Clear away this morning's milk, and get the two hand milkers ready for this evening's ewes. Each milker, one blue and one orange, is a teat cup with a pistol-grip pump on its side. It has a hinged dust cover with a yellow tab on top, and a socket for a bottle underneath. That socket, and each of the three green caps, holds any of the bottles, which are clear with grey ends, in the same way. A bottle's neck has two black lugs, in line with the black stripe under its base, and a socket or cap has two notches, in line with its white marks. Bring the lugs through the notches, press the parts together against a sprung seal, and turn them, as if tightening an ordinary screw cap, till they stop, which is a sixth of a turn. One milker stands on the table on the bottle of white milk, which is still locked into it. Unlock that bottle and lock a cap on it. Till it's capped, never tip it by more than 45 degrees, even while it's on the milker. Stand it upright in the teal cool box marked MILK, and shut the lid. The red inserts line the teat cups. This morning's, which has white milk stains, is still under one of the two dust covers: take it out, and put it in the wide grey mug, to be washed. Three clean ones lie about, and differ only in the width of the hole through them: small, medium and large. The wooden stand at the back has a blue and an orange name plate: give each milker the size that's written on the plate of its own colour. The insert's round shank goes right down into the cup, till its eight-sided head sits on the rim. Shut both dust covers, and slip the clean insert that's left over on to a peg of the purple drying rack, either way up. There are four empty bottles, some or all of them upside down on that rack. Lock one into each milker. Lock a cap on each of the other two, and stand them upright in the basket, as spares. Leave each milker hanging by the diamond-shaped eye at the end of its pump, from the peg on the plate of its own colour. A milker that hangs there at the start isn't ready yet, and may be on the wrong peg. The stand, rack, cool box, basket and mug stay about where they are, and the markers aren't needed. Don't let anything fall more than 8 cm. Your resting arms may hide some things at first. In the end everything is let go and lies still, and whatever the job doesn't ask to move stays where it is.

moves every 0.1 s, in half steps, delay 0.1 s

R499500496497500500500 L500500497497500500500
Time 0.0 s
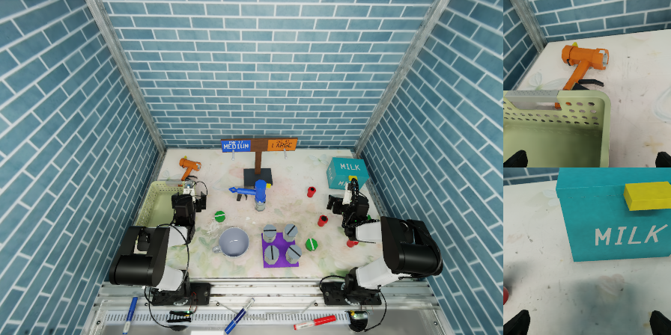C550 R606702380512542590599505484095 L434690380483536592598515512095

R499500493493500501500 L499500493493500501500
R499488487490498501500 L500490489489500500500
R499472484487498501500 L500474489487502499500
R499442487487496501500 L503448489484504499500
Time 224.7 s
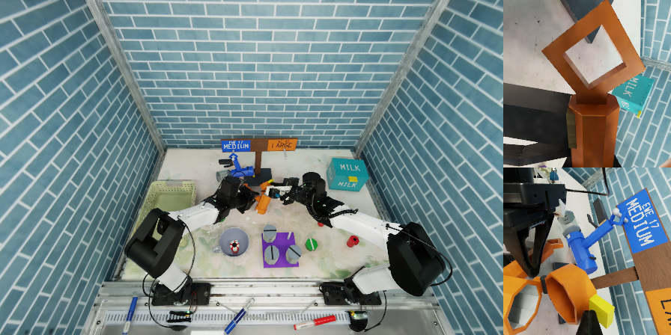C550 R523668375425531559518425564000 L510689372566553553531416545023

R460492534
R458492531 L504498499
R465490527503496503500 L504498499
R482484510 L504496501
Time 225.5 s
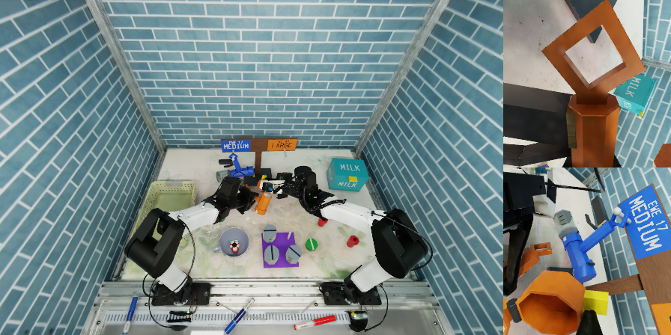C550 R519670381425533558517426565000 L510690371566554552532417546023

R514474475 L503496503
R513482479 L501496504
R511488483 L500496503
R511490483 L500498503
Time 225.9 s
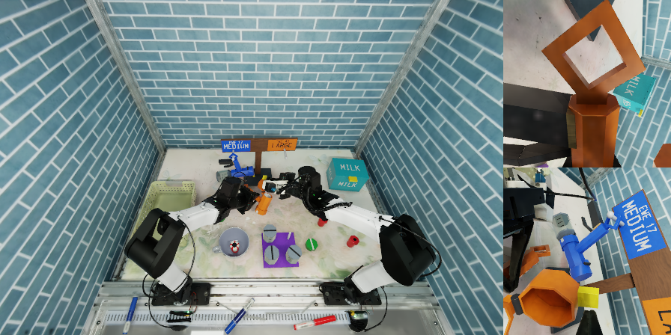C550 R521667379425531558518425564000 L511689371567553552532417545023

R513488482500498500500
R513486482
R508486483
R504488487
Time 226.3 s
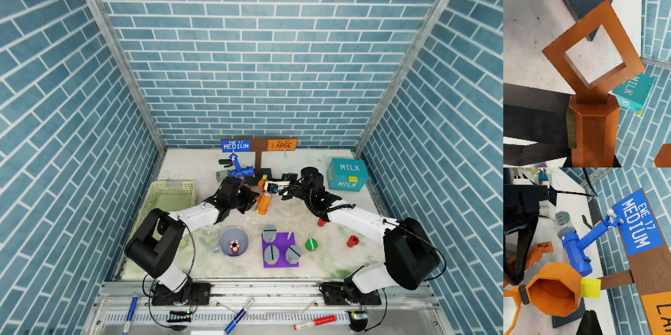C550 R523666377425532558518425564000 L511689371567553552532416545023

R501492490
R500494492
R500494492
R500494492
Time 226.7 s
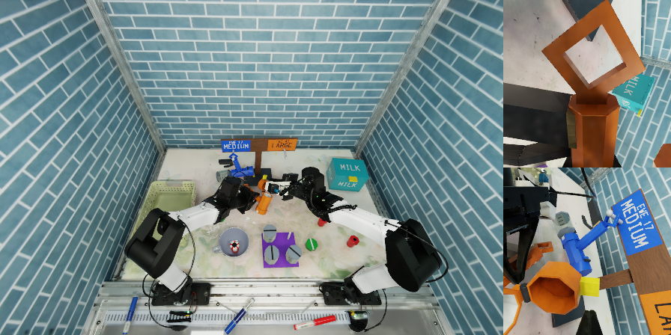C550 R523666377425532558518425564000 L511689371567553552532416545023

R500494494
hold
hold
hold
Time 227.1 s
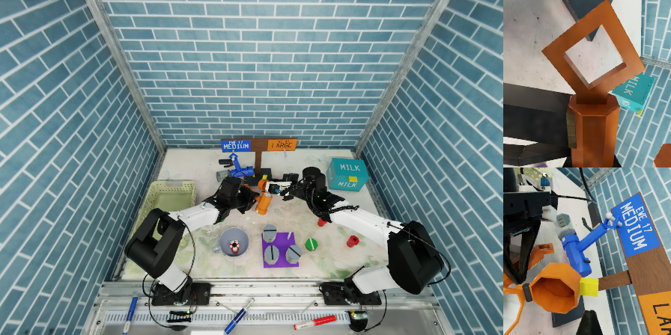C550 R523665376424531557518425564000 L511689371567553552532416545023

hold
hold
R510512493492502500514
R521522487483504500506
R544536476473510499514
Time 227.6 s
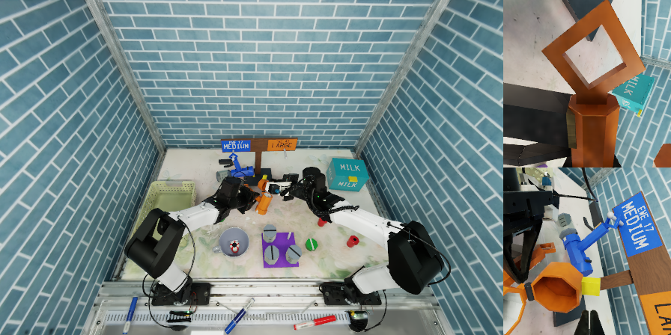C550 R524665375425533557517426565005 L511689371567553552532416545023

R562542469465514499508
R551536472469512500508
R554540472465512499514
R558548467462512499514
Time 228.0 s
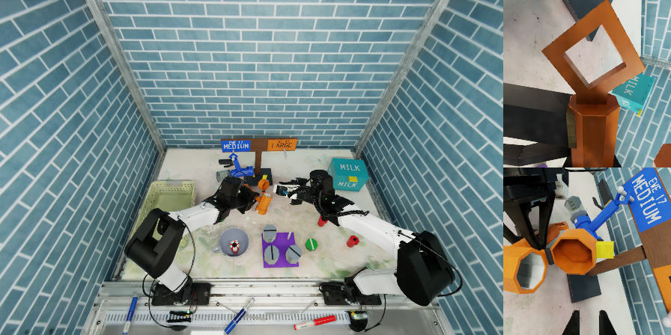C550 R532669372429540557520434572019 L511689371567553552532416545023

R557548469463512497507
R562548463462514499514
R562550460459514499514
R557548463462512499507
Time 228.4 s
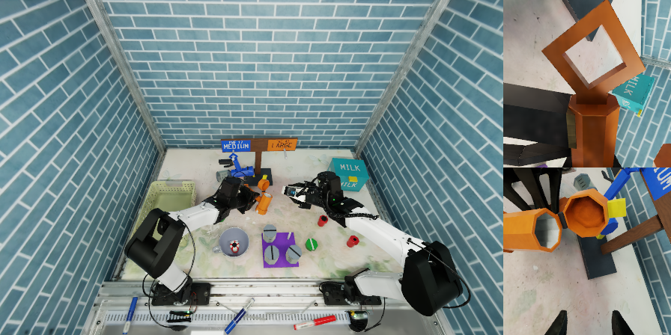C550 R542674368433549556525444579039 L511689371567553552532416545023

R559550460460512497513
R561552456459512499513
R554548460462512499507
R558550456460512497500
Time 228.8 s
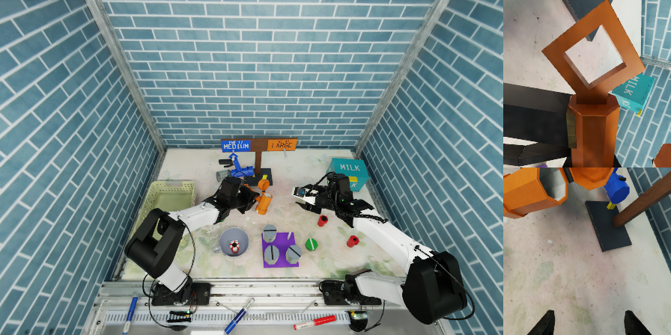C550 R553679364439559553531456584055 L511689371567553552532416545023

R559552455459512499500
R554544458465510499500
R555542456463510497500
R557544452460508497500
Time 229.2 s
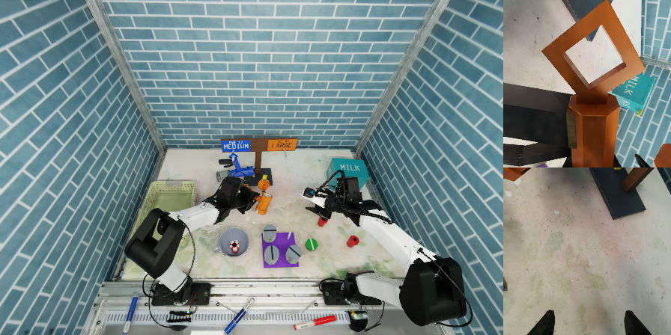C550 R563684360444567549539469587055 L511689371567553552532416545023

R551538458465508499500
R554538458463508500500
R549536459463508500500
R547532465466508500500
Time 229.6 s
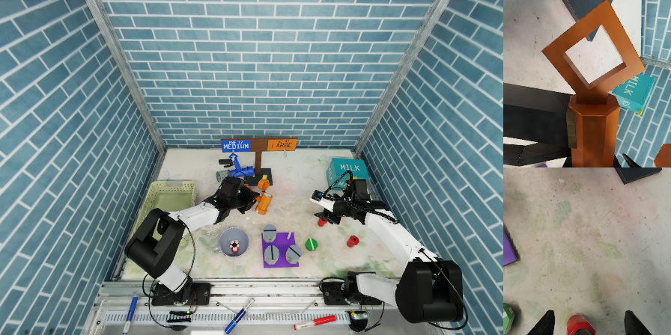C550 R573689355449575542545481587055 L511689371567553552532416545023

R540526469469506500500
R533520473473504501500
R530518479476504501500
R523516480477504503500
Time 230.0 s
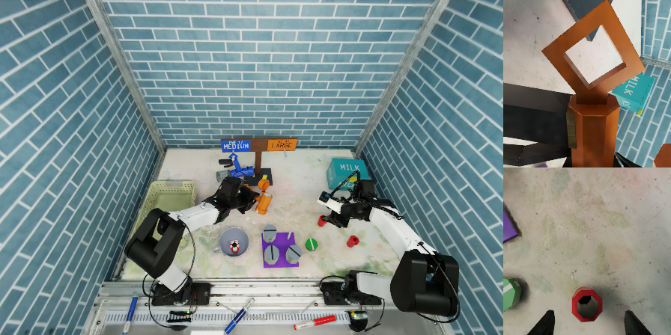C550 R581693352453580536551491586055 L511689371567553552532416545023

R516514482480502503500
R511510483483500503500
R511508486486502503500
R511508489486502503500
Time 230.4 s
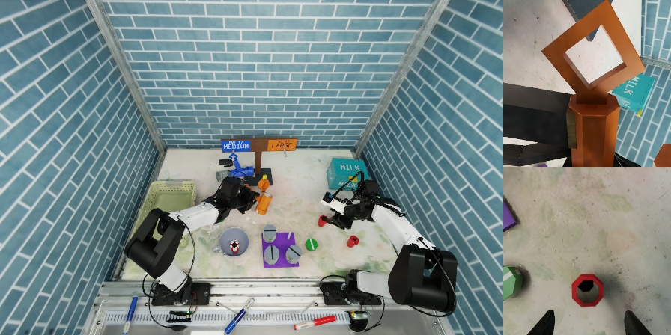C550 R585695350454582533553495585055 L511689371567553552532416545023

R513508490484504504500
R511510492484504504500
R506508492487502504500
R500506492489500503500
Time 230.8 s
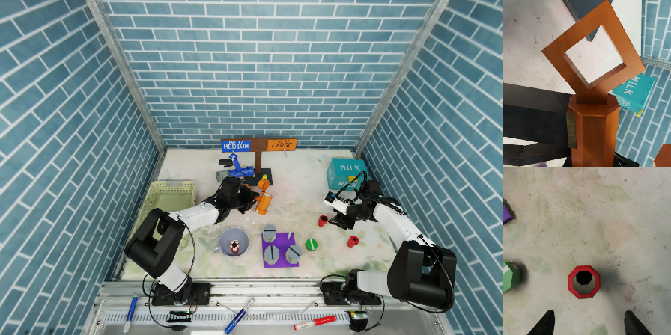C550 R587696350455583532556498583055 L511689371567553552532416545023

R497504492490498504500
R497504492490498504500
R497504492490498504500
R497502492490498504500
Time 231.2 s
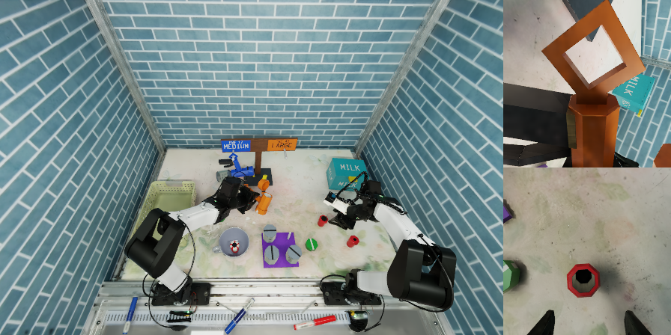C550 R587696350455583532556499583055 L511689371567553552532416545023

R496502493492498503500
R496500493494498503500
R496500496
R497500497
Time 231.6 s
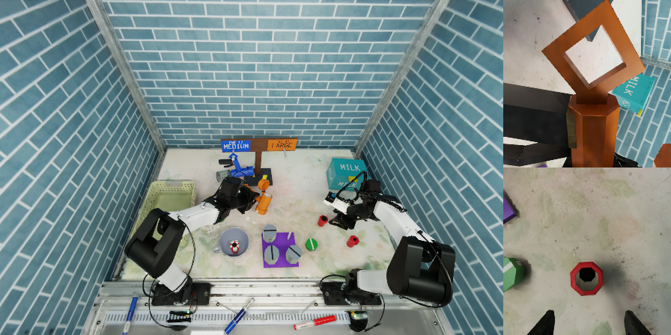C550 R587696349454584528555502583055 L511689371567553552532416545023

hold
hold
hold
hold
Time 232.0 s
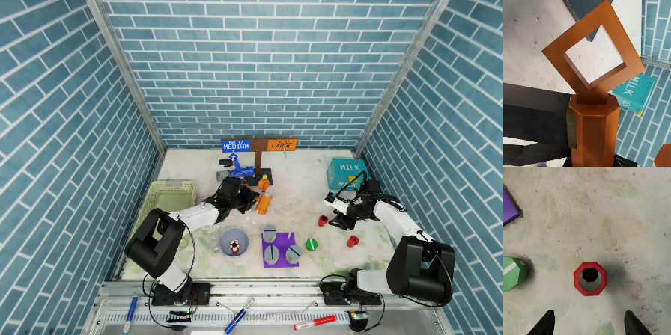C550 R587696349453584528555503584055 L511689371567553552532416545023

R496504507503498500500
R492510514504496499500
R487524521504496499500
R483534525507494499500
R484530518504496499500
R483534511
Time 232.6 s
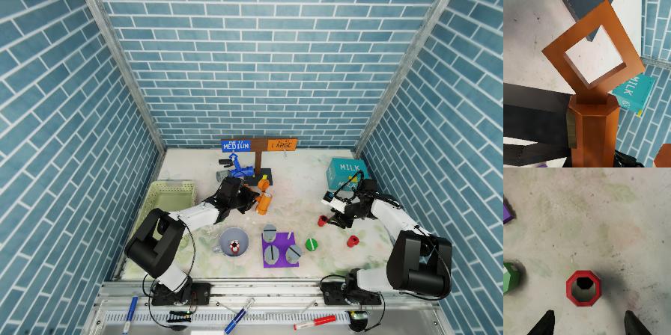C550 R586699351453584528552501585055 L511689371567553552532416545023

R484534507
R483538503
R489530500
R492526500
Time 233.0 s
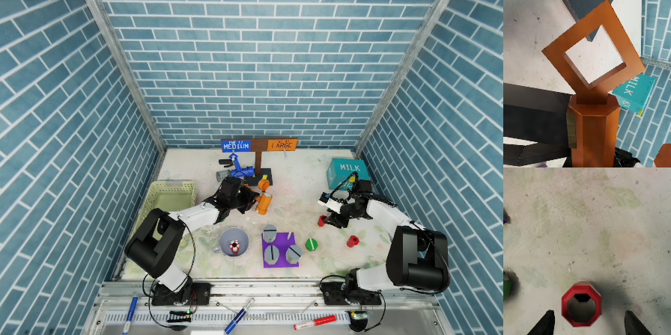C550 R583702353452583528551501586055 L511689371567553552532416545023

R493526499499502499500
R490530496
R490530493
R490528493496502499500
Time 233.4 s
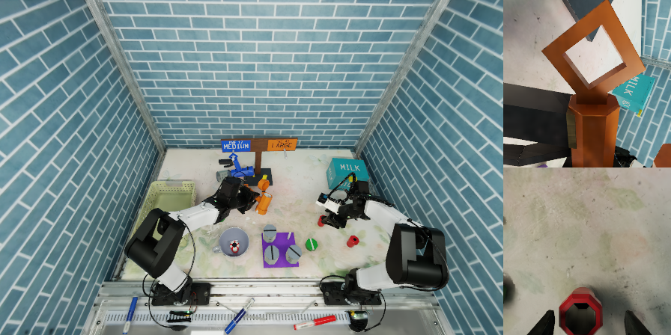C550 R582704354451583528551501586055 L511689371567553552532416545023

R492526492
R494524492496502499500
R496520490496502499500
R497516492
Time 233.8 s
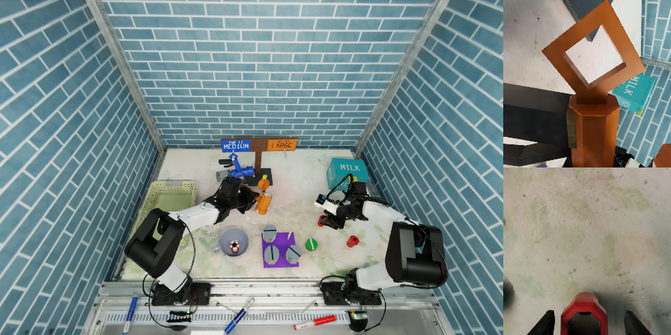C550 R581706353451583527550501587055 L511689371567553552532416545023

R497514492
R497514492
R497514492
R499512493
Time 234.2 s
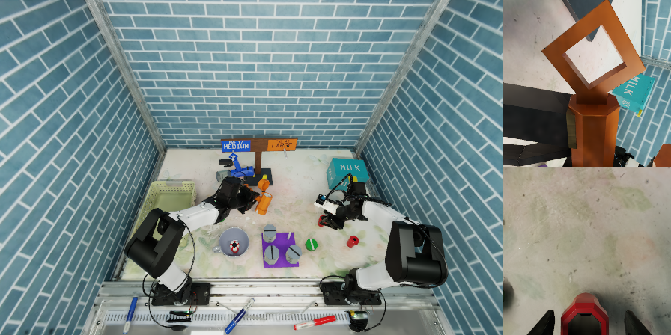C550 R581706353451583527550502587055 L511689371567553552532416545023

R501508496
R504504499
R504504499
R504502499
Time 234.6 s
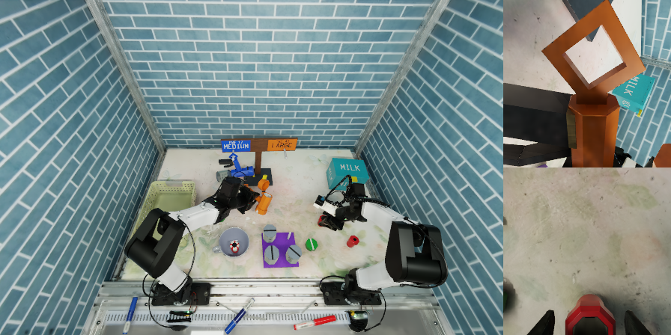C550 R581707353451583527551502586055 L511689371567553552532416545023

hold
R501500499499500499460
R501500499499500499460
R500500500499500499463
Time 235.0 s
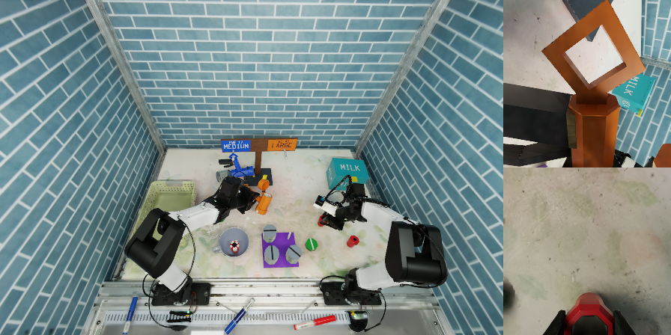C550 R581708352452584526551502586036 L511689371567553552532416545023

R500500500500500500465
R500500500500500500465
R500500500500500500465
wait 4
R499490493496502501490 L510494518511492500490
R497480489492502503490 L523488537523486500490
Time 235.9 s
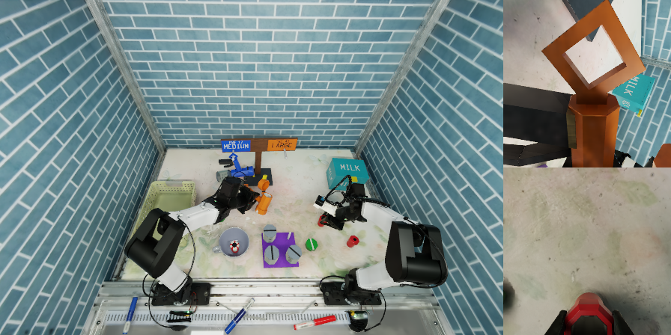C550 R581708352452584527551502586035 L511689372566553553532416545023

R490456496490508507490 L551488542534482500490
R483432511494514511490 L572486544541480496490
R480426523500514511490 L569480538540482494490
R469420534501518518490 L565482528534484492490
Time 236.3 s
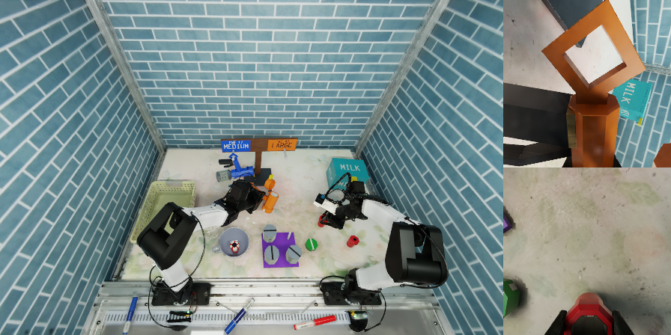C550 R580704352451584524554508584035 L519692375563548561532413537023

R459420538501520524490 L558482518530488490490
R448416544501522530490 L562488508527490490490
R439414547500520534490 L549494501520494492490
R432412545497520537490 L535494499516496493490
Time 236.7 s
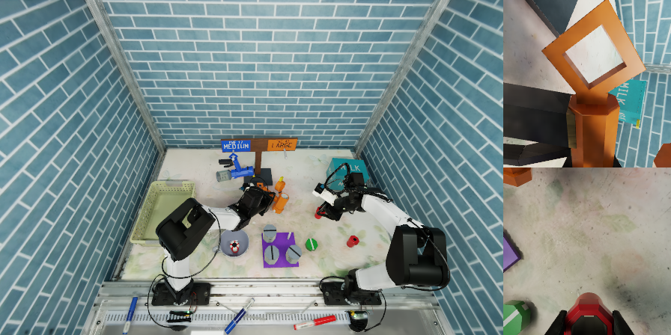C550 R575695358449581528561511578035 L530694376562541567530409528023

R429412545496518538490 L521490501511496494490
R448436533496514533490 L513484504510496493490
R448438527494512531490 L506484508508496494490
R442432527493512533490 L503486506507498496490
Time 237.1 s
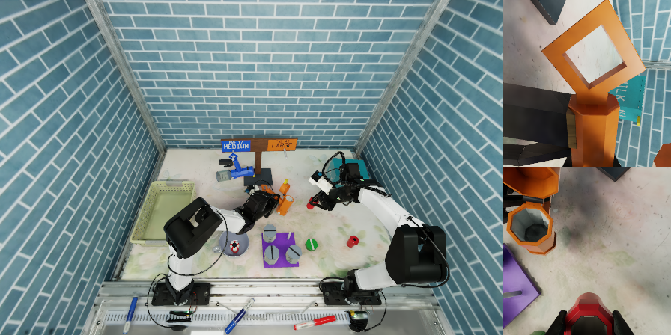C550 R567685364442575531566521573035 L533695375562538569529408525023

R429416534494512537490 L503488503506498497490
R445428527499508530490 L503488503506498497490
R449434523500506528490 L503490503506498497490
R452440523500504525490 L503490503
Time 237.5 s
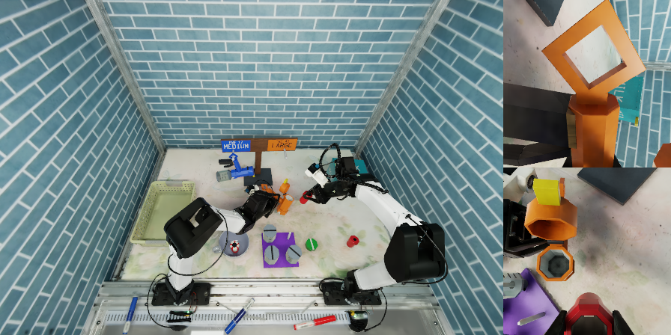C550 R559678366436570532567531567035 L534695375562537569528407524023

R449436525504502524490 L501494501
R453436527507500524490
R465444524508500520490
R467454521510498518490
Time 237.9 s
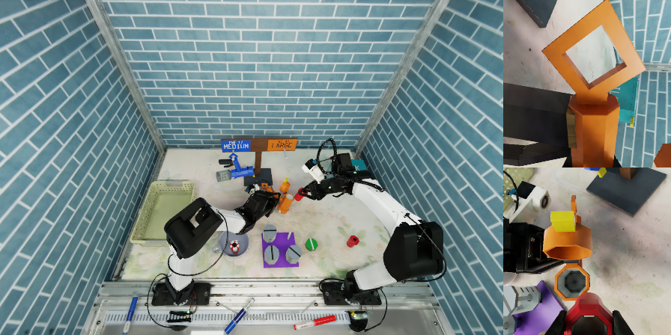C550 R553673368432567531567538564035 L534693376562535570527406522023

R466462520513496516490
R466466517514494514490 L499504499
R469468517514494514490
R476478513511494511490
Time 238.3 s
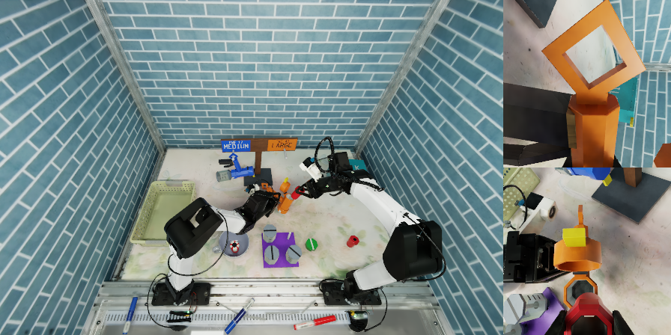C550 R550672369430565531566539564035 L534693376562535571527406522023

R480484508508496511490
R483492503507494510490
R484492501507496510490
R486488503507494510490
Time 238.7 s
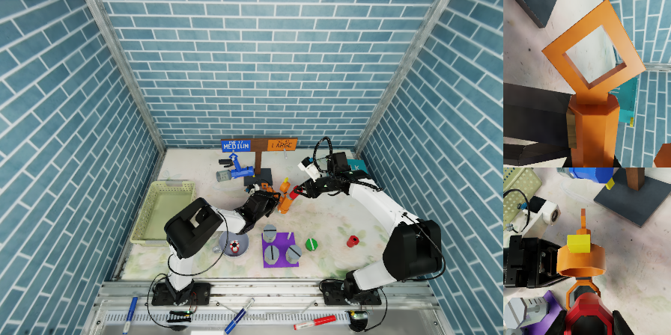C550 R549672369430564532565540565035 L534693376562535571527406522023

R487484504508494508490
R487480504508494508490
R487480504508494508490
R487482504508494508490
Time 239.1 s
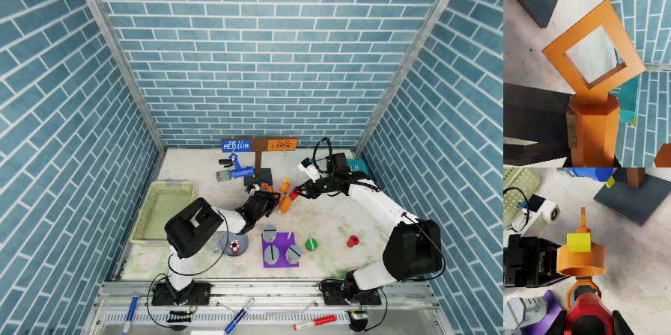C550 R548673369430564531565540565035 L534694376562535570527406522023

R490482504508496508490
R493486504507498507490
R496490501
R500492500
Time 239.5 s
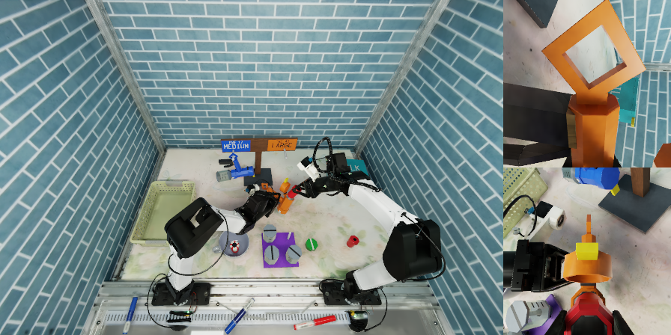C550 R547671369427560532562540567035 L534694376562535570527406522023

R500494500
R501494499
R501496499
R501496499
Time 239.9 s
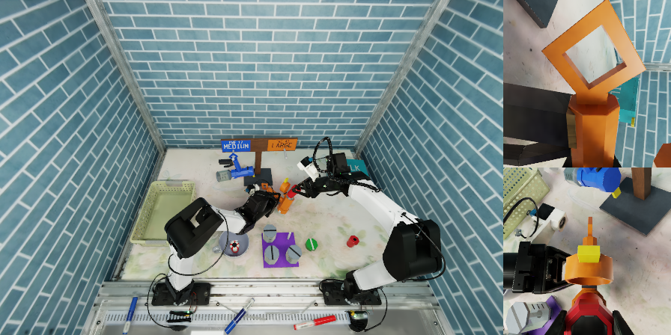C550 R547671369426559532562540568035 L534694376562535570527406522023

hold
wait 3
R501506499
R500510497
R499516496
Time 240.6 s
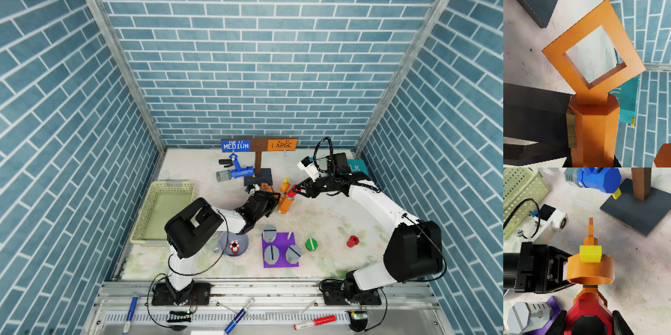C550 R547671369426559532562540567035 L534694376562535570527406522023

R497516497501502499490
R497514497
R497510500
R500506503
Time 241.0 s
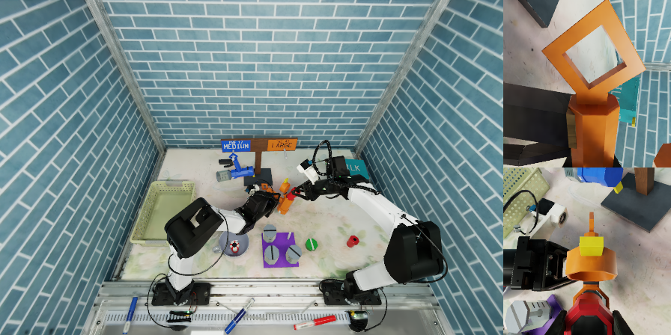C550 R546673368426559532562541567035 L534694375562535570528407522023

R500504503
R500504503
R501504501
R501504501
R501506501
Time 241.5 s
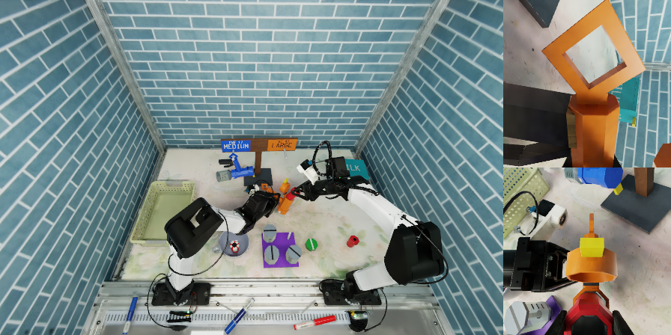C550 R546673368426559533562541567035 L534694375562535570528407523023

R501504501
R503502503
hold
hold
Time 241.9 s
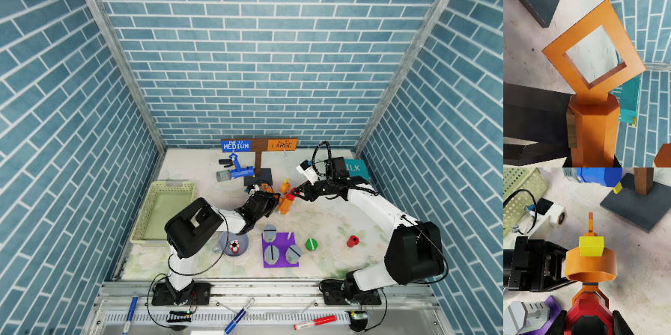C550 R546674368427559533562540567035 L534694375562535570528407523023

hold
R500502500
R499506499497500500490
R494508500494498497490
R492510503494496494490
R489516503492494492490
R487518504486494489490
R489516503487492490490
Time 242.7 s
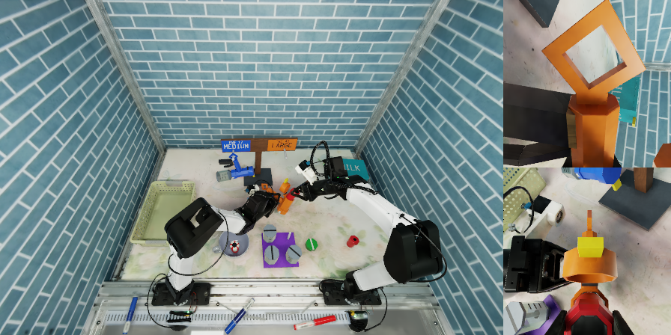C550 R545675368428562532563540566035 L534694375562535570528407523023

R487516501490492490490
R487516501490490490490
R487516501490490490490
R489518500490490490490
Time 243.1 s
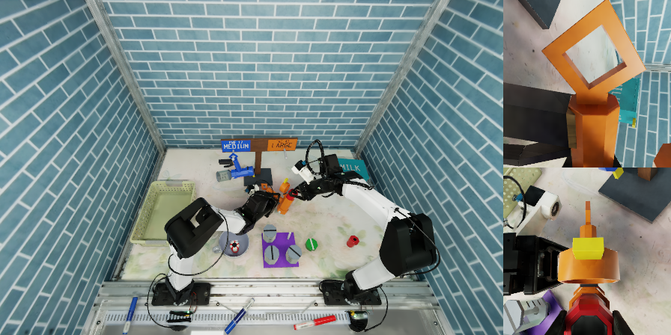C550 R544677368431567527564540566035 L533694376561535571528407523023

R489518497490492490490
R490520496490492490490
R492516497492492492490
R493518496494494494490
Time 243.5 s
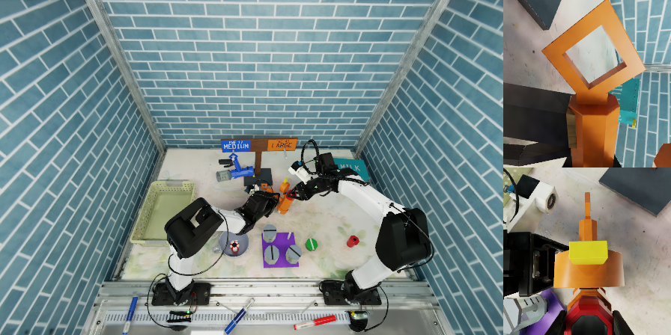C550 R543679368433571523564540566035 L533694376561535571528407523023

R496518496496494496490
R496516496496496496490
R497516497494496497490
R497516497494496497490
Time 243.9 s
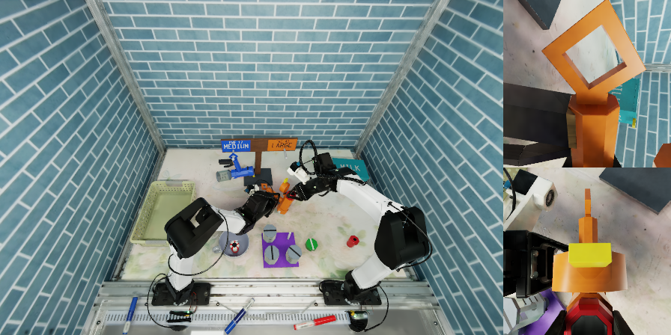C550 R543680368434572522564539566035 L533694376561535571528407523023

R497514497496496499490
R497514497496496499490
R497514497496496499490
R497512497
R497506497
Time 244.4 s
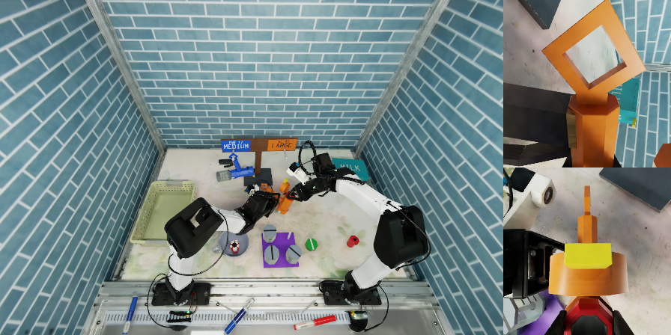C550 R542682368434573520564539566035 L533694376561535571528407523023

hold
hold
hold
hold
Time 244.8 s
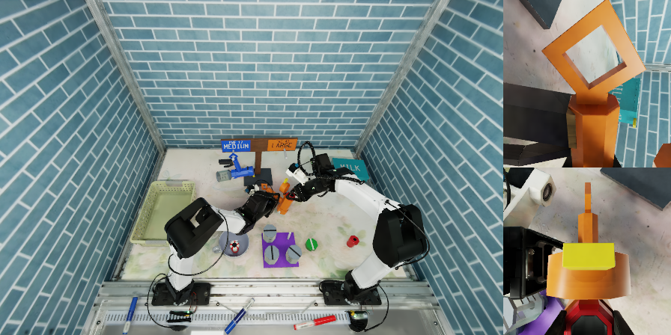C550 R542682367435573520564539566035 L533694375561536571528407523023

hold
hold
hold
hold
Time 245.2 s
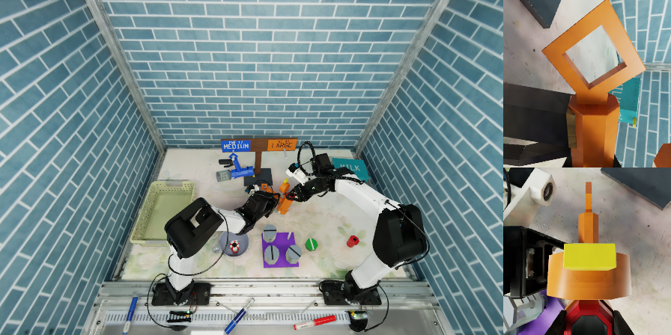C550 R542682367435573519564539566035 L534694375562536570528407523023

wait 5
R500500500500500500521
R500500500500500500521
R500500500500500500519
hold
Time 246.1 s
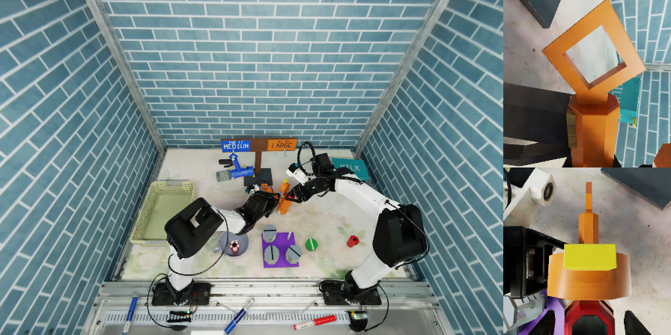C550 R542682367435573519564539566055 L534694375562535570528407523023

R506496497
R513494493497498500500
R524480490
R530466487
R534460492500500500500
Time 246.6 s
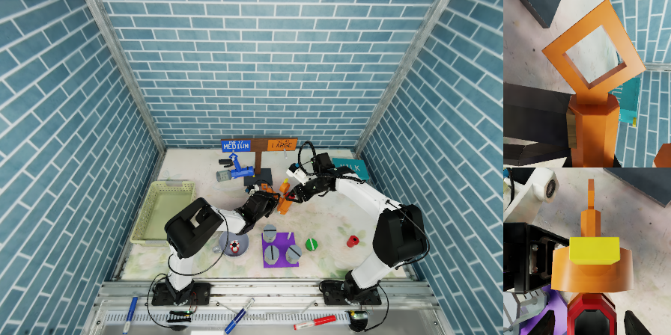C550 R543681367435574518563540566055 L534694375562535570528407523023

R530460493503502500500
R517468492
R511474492
R507480493
